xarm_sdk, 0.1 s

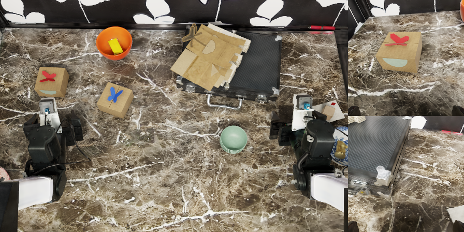R 386 -306 72, 89 0 -45, 4 -100 8, 93. L 380 344 72, 89 23 -39, 18 -97 -17, 93. Camera -1 -3 939, 40 2 -92, 1 -100 -2
right.set_servo_cartesian([385.8, -306.1, 71.6, 169.4, -62.7, 11.8])
right.set_gripper_position(850)
left.set_servo_cartesian([379.7, 343.9, 72.5, -156.4, -64.8, -11.0])
left.set_gripper_position(850)

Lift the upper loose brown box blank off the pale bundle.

left.set_servo_cartesian([380.7, 340.3, 81.2, -156.4, -64.8, -11.0])
left.set_gripper_position(804)
